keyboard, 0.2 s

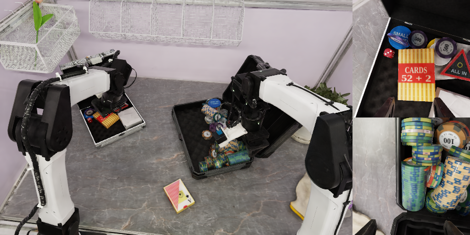R 224 604 413, 4 99 -11, -29 12 95, 75. L -264 622 588, -40 85 35, 66 1 75, 45. Camera 721, 0 75 66, 100 0 0

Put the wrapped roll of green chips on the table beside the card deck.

L> a1 f3 w1
